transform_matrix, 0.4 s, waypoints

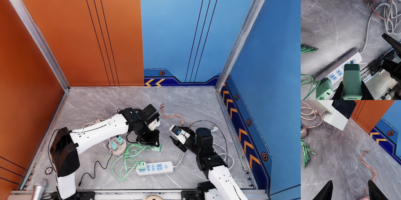R 267 -188 163, 74 53 -42, 67 -62 40, 57. L 210 -85 151, -10 -45 -89, -32 -83 46, 25. Camera -124 -61 875, 65 0 -76, 0 -100 0
right matrix: 0.049 0.672 0.739 0.267 0.574 -0.625 0.530 -0.188 0.818 0.399 -0.416 0.163; gripper: 0.057
left matrix: 0.942 -0.319 -0.101 0.210 -0.329 -0.830 -0.450 -0.085 0.060 0.457 -0.888 0.151; gripper: 0.025

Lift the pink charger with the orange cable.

right matrix: 0.401 0.449 0.799 0.276 0.415 -0.866 0.279 -0.214 0.817 0.220 -0.533 0.150
left matrix: 0.972 -0.064 -0.227 0.166 -0.106 -0.978 -0.179 -0.074 -0.211 0.198 -0.957 0.124; gripper: 0.014
